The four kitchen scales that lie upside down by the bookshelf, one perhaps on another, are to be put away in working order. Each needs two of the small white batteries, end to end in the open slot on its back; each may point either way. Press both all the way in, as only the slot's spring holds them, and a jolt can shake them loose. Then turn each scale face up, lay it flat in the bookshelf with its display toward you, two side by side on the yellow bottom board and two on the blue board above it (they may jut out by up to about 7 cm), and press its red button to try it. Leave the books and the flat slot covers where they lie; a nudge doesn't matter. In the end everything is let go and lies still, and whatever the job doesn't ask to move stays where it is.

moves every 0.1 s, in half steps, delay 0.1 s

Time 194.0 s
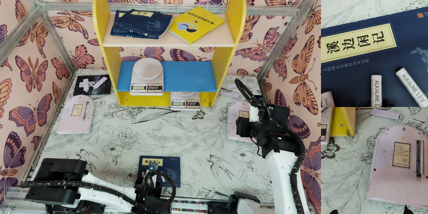C556 R578662343504572570600500494060 L486706301516573567597501475030

L506500498
L504500499
hold
hold
hold
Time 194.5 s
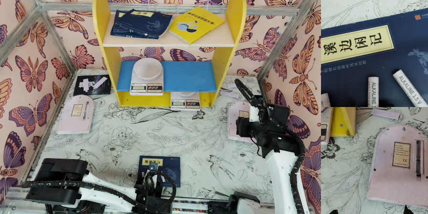C556 R578662343504572570600500494060 L487706301517572567597500475030

hold
L501500498500502500469
L501500498498502501469
L502500499498500501487
L499500498498500501492
L499500498500500500492
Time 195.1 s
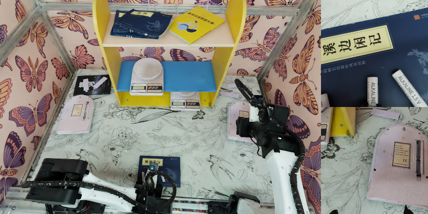C556 R578662343504572570600500494060 L487706301517572567597501475009

L501500498500500500492
L499500498
hold
L498498499
L496496499499500502492
L493488498
L489478497499500504492
L488462495500502506492
L490446494498502507492
L486434510495502512492
L476432525491504521492
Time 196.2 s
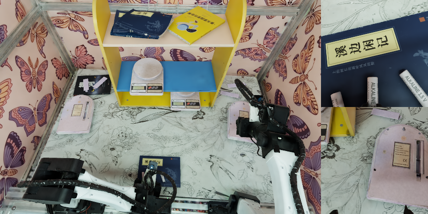C556 R578662343504572570600500494060 L485701301514573567596506474009

L451440553484502533492
L430448578478500541492
L410460596469496544492
L399470601460494542492
L393480599455494531492
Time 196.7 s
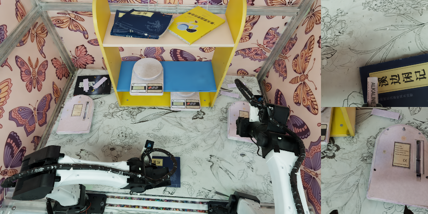C556 R578662343504572570600500494060 L473692320491582557596523482009

L391486593452492522492
L396484587454494507492
L402482588457496495492
L405478591466500483492
L409474596472502475492
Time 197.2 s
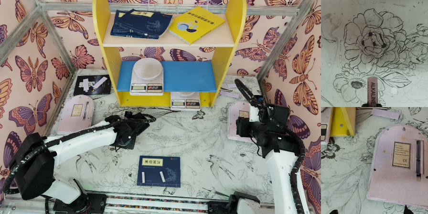C556 R578662343504572570600500494060 L447691342477593530596526493009

L406472601483506469492
L406470609495508466492
L398478610503510468492
L393480613512508470492
L395490606520508474492
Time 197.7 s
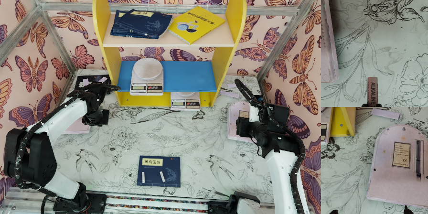C556 R578662343504572570600500494060 L419688361489597520599511502009

L398496597523506477492
L420508576522506483492
L437512565521504486492
L468512550518504491492
L490510538517504493492
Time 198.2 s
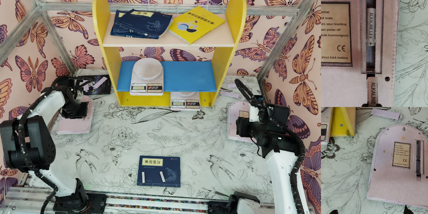C556 R578662343504572570600500494060 L400692370496597523600503507009

L504504530513504494492
L508504521511504495492
L511504516509504493492
L512502513507504494492
L512500513507504494492
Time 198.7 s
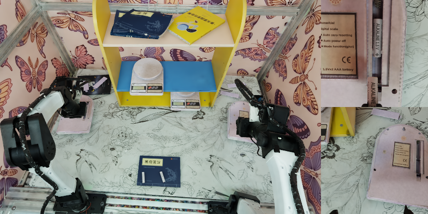C556 R578662343504572570600500494060 L398694372496597525600502507009

L510500514507504494492
L510500514509504495492
L510498514509504495492
L510498512507502496492
L505496509505502496492
L504496505
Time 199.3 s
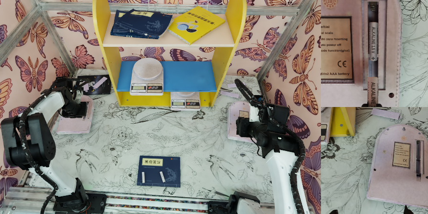C556 R578662343504572570600500494060 L399694374499596528600500506009

L501496504
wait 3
L498500501
L499502502
L499508502502500501492
L499516504
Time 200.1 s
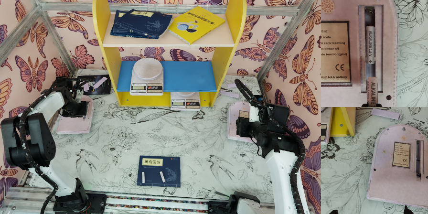C556 R578662343504572570600500494060 L400694374499596529600499505009

L498524501
L498526501
L496524501
L494522502
L493518504498498501492
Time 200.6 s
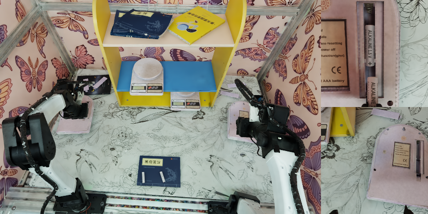C556 R578662343504572570600500494060 L400697374499595530600499505009

L493516506
L492512508
L493510512
L494506516
L496498522
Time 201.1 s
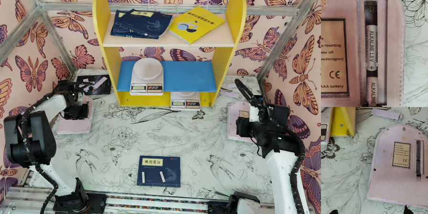C556 R578662343504572570600500494060 L399700375499596528600500505009

L496494522
L497496518
L497496513
L498496509
L498496509
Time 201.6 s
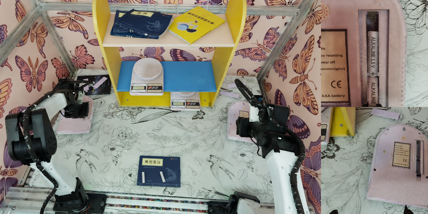C556 R578662343504572570600500494060 L399700377499596529600500505009

L498496507
L498496507
L497498505
hold
hold
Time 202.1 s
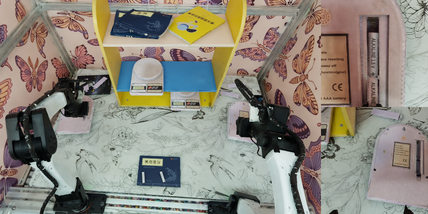C556 R578662343504572570600500494060 L399699378499596529600500505009

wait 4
L499500502
L499502502
L499502504
L499502504
L500502506
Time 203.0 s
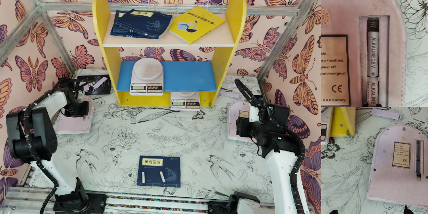C556 R578662343504572570600500494060 L399700378499596529600499505009

L499500504
hold
L497498505502498501515
L498498507502498501515
L496494509509500502512
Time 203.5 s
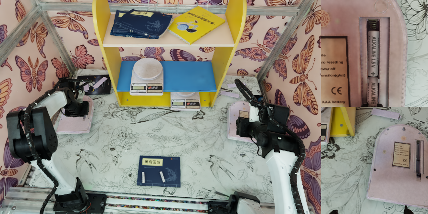C556 R578662343504572570600500494060 L399700378499596529600499506022

L497488511515500502500
L495484505521500502500
L496482495526500503500
L499476482528500503500
L500470477528500503500
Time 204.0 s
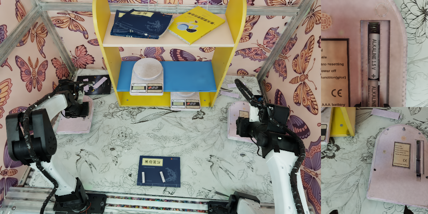C556 R578662343504572570600500494060 L399700378498593535600500506022

L498474480523500502500
L500482485519502501500
L500488494515502500500
L503494497510502499500
L504492501508504498500
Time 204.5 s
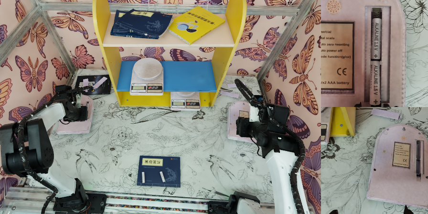C556 R578662343504572570600500494060 L398698374497591541600500507022

L505492503508504498500
L505492503508504498500
L505492503508504498500
L504492501506504498500
L504492501506502498500
L504492501506502500500
L504492501506502500500
L504492501506502498500
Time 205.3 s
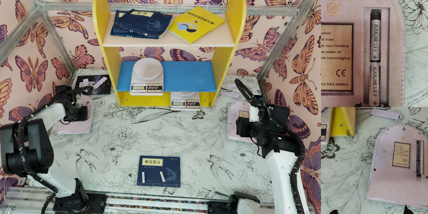C556 R578662343504572570600500494060 L399698375497590543600500507022

L504492499
L502494501
hold
hold
hold
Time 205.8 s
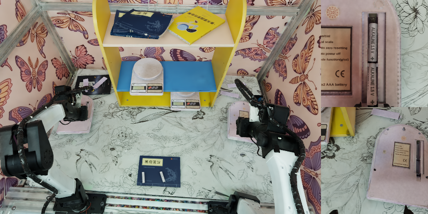C556 R578662343504572570600500494060 L399697375498589545600499506022

hold
L499502498501500502484
L498502499500500500484
L498500499500500500492
L498496501
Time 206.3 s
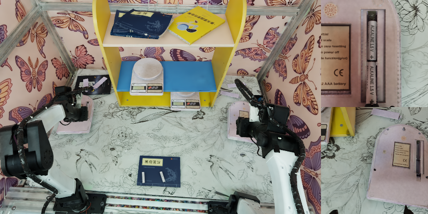C556 R578662343504572570600500494060 L399698374498590544600499506003

L498498501
hold
L501500502
L501504502
L501508502
L502512499498500501500
L504518499
L503524497496500499500
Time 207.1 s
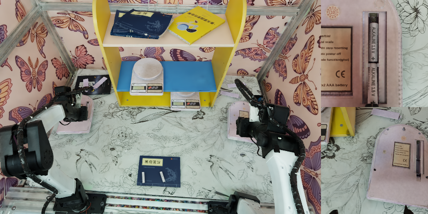C556 R578662343504572570600500494060 L399698375498589545600499506003

L503528495493500498500
L505532495491500498500
L505536495491500498500
L505538495491500498500
L507536494491500498500
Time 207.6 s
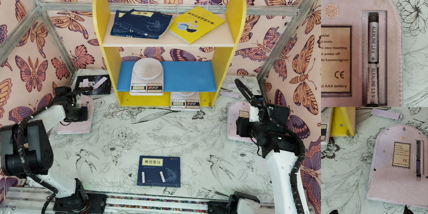C556 R578662343504572570600500494060 L399699375498589545600499506003

L506534492491500498500
L505532495491500498500
L501532496491500498500
L502530499493500498496
L503528503494500500500
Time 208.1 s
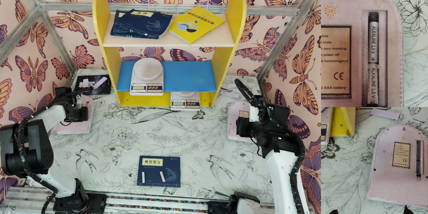C556 R578662343504572570600500494060 L399699375498589546600499506000

L502528506494500500500
L501526510
L500524515496502499500
L500524515
L502520514
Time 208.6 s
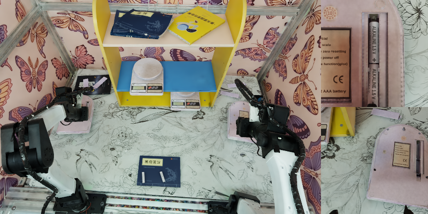C556 R578662343504572570600500494060 L399700376498589545600499506000

L502514514
L501512512
L501510512
L501510512
L501510512
L500510508
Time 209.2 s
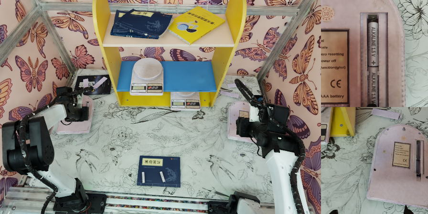C556 R578662343504572570600500494060 L399701377499589545600499505000

L501510502
L501510496
L500508494
L500508494
L500508494
L500508494
L500508494
L500508494
L500508494
L500508494
L500506494
L502504493
L502494493
L500484492494500500500
L500468494495498497500
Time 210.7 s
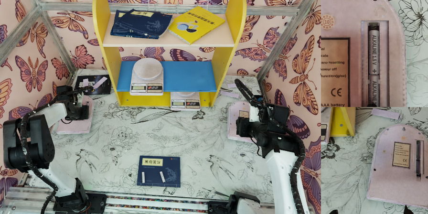C556 R578662343504572570600500494060 L399701378499589545600499505000

L501450496
L502430499507488490500
L499410504518478483500
L498400494532456466500
L495388489543436453500
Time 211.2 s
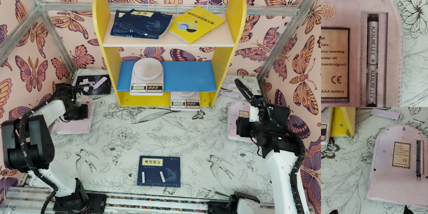C556 R578662343504572570600500494060 L399696376502591542599493513000

L493398460551416436540
L498416440554406425540
L501434423554404418535
L501438421557406415510
L489450437557410415505
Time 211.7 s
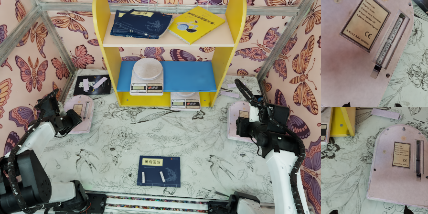C556 R578662343504572570600500494060 L398689358504578562566451557047

L480464450557414415500
L470478473549426424500
L465484487544438434500
L468480503535456455500
L472480510527470472500
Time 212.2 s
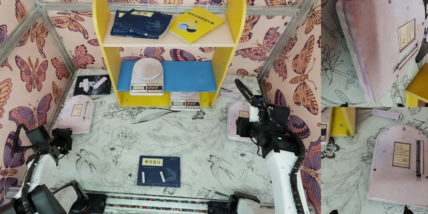C556 R578662343504572570600500494060 L392693346498565576504424565047

L484472517523486487500
L490470517521494494500
L496468516518498499500
L497470513517500501500
L497472511516500504500
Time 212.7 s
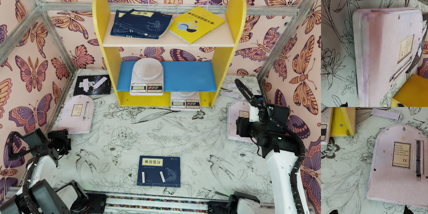C556 R578662343504572570600500494060 L390693347498563578494422563047

L497472511516502504500
L498474509514502504500
L498478507511500503500
L501486504507500502500
L501496502
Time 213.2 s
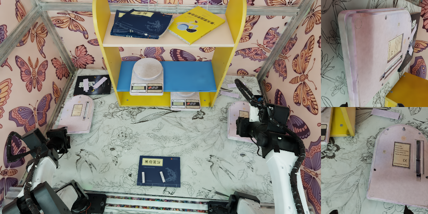C556 R578662343504572570600500494060 L390690348497557582495418557047

hold
hold
hold
L497500505505502503500
L493496512512502505500
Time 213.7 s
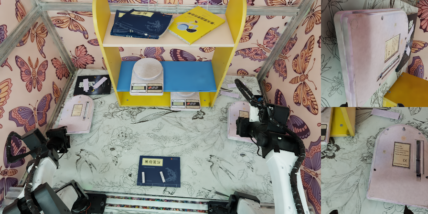C556 R578662343504572570600500494060 L389689348497556583496417556047

L490506517519504507500
L487512520522504511500
L488524516523502508500
L490524515524502510500
L492522515521502509500
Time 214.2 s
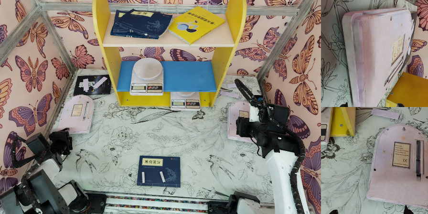C556 R578662343504572570600500494060 L390698349498551586496414551047

L492518517516500506500
L491508519512500505500
L493504521509500504500
L497502518505500503500
L499504513
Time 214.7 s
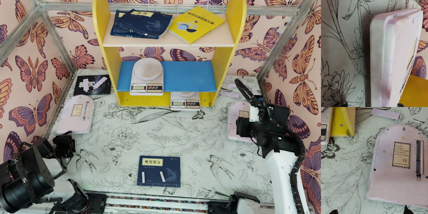C556 R578662343504572570600500494060 L389704350498549587495413549047

L500500508
L497500505
L494502502
L496504501
L496504501
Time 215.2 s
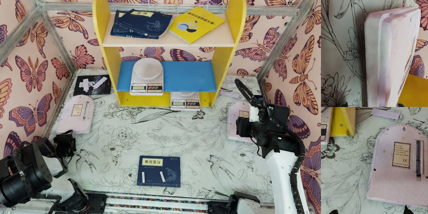C556 R578662343504572570600500494060 L390703351498547588496412547047

L496506499
L496504501
L496504501
hold
hold
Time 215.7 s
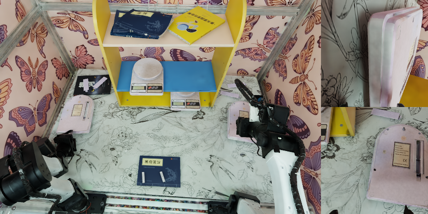C556 R578662343504572570600500494060 L390704351498548588496412548047

hold
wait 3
L497496505
L494494510
L494488522507500502500
L491484534509498504500
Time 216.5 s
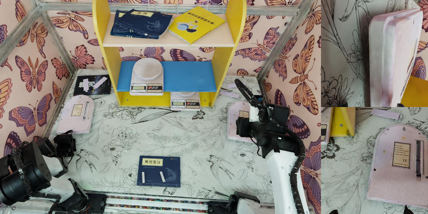C556 R578662343504572570600500494060 L389704352497548588496412548047

L490482544516498504500
L487478551520498505500
L488482547522498504500
L492486538519498503500
L494486524516498500500
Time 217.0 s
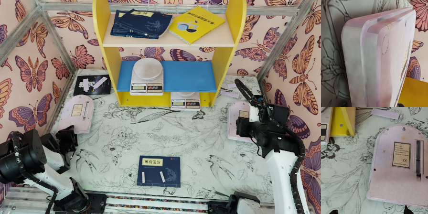C556 R578662343504572570600500494060 L389704359498541591498409541047

L496486516512500499500
L499478511510500497500
L500470508512500497500
L500456508514502498490
L500444508519502501490
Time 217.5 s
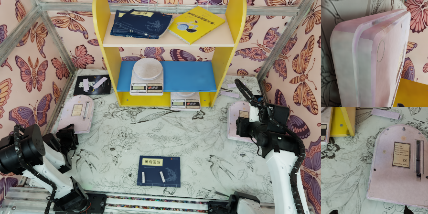C556 R578662343504572570600500494060 L389703360497537593495407537044

L502440506519502503486
L503442503519504501492
L503450503517504501488
L505458503513504501491
L508472500508504498472
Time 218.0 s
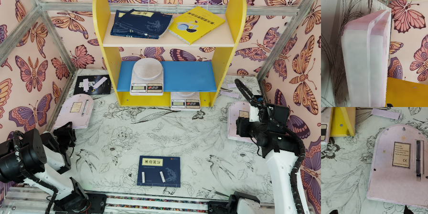C556 R578662343504572570600500494060 L388696361496530595496405530023

L508478498503504497476
L507480496498504494479
L507484494492504492480
L507470496494504493480
L506458500497504497480
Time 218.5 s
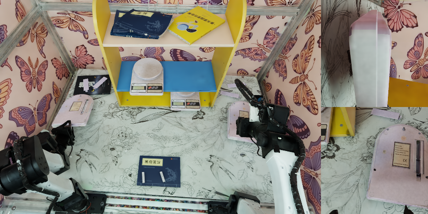C556 R578662343504572570600500494060 L389691361496529596496404529020

L504450505502504499490
L498442509509504504490
L495448512512504505490
L494452514512504505490
L494454514514504506490
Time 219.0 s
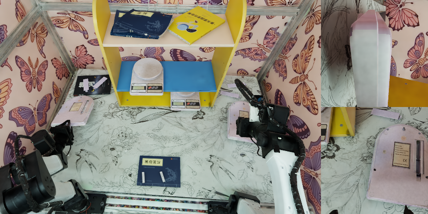C556 R578662343504572570600500494060 L390688360497532595494405532020

L496454514514504506490
L496454514514504506490
L496454514514504506490
L497456513514504506490
L497458513514504506490
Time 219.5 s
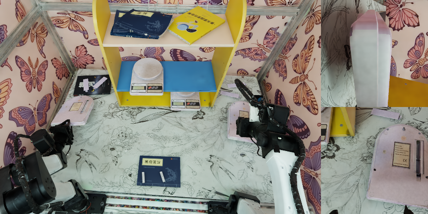C556 R578662343504572570600500494060 L390687360497532595494405531020

L497464511512504507490
L498472507510502506490
L497482505507500504490
L499488502505500505490
L499492502
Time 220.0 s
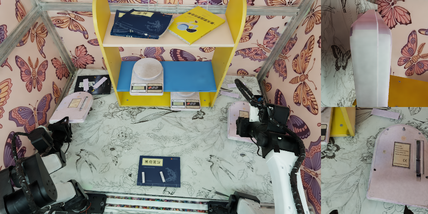C556 R578662343504572570600500494060 L389683362498527596496404527020

L499494502
hold
hold
hold
hold
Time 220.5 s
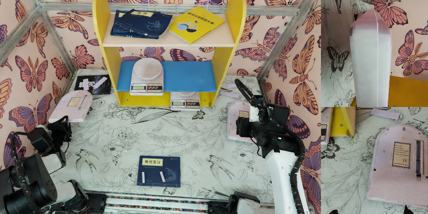C556 R578662343504572570600500494060 L389682362498526597497403526020

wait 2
L497506497495492505490
L494510493491484511490
L501510483487474527490
L511514472479468537490
L525518456470470556490
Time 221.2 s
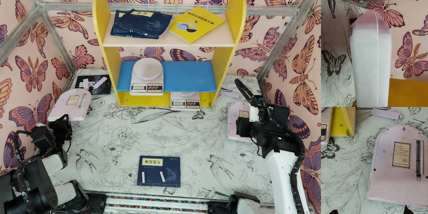C556 R578662343504572570600500494060 L392678363491524597507403524020

L528528442457470570490
L532528437445486586490
L530528438434498597490
L531514441426520608490
L537492448425540612490
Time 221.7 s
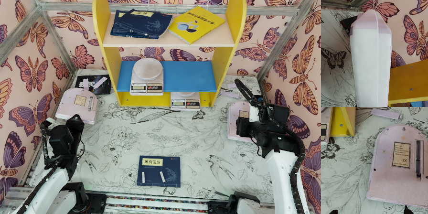C556 R578662343504572570600500494060 L407671356483531593553423535020

L545478440429562609490
L555480431428576607490
L565492413432590600490
L576502402435602595490
L579512389444610590490
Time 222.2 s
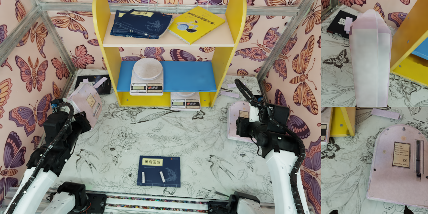C556 R578662343504572570600500494060 L420654349502549587597478511020

L579514382453614586490
L577516389470614585490
L571516397482614584490
L570522431500606587490
L567524458515598589490
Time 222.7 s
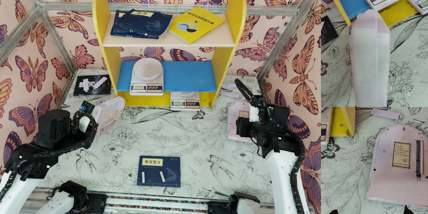C556 R578662343504572570600500494060 L439648333532564570579523443020

L576528506534580590490
L581532544550560590490
L592534576566532581490
L597540593578512572490
L584550586579488559490
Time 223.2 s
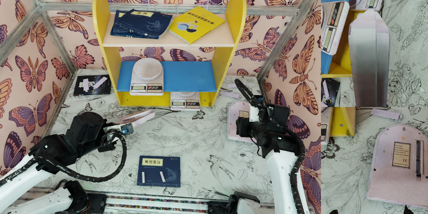C556 R578662343504572570600500494060 L464655335537563568520567428020

L570546578579470546490
L543538563577456530490
L524538549574450521490
L498538544564452515490
L483536544555454512490
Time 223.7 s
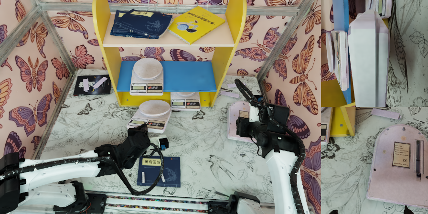C556 R578662343504572570600500494060 L482670343523542588502590457020

L472528562544462508490
L469524575535470507490
L463520598529478506490
L462520608523482508490
L469526612517488508490
